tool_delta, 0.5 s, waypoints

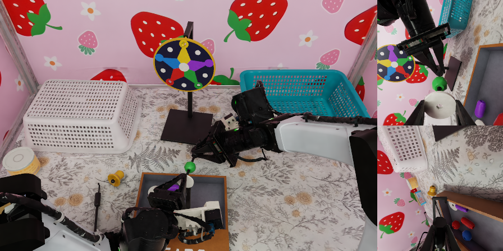R 23 592 470, -78 59 18, 53 79 -30, 14. L -13 577 362, 38 14 91, 20 95 -23, 39. Camera 714, 0 73 69, 100 0 0

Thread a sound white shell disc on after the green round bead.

R493498504500499499486 L496498502501499499494
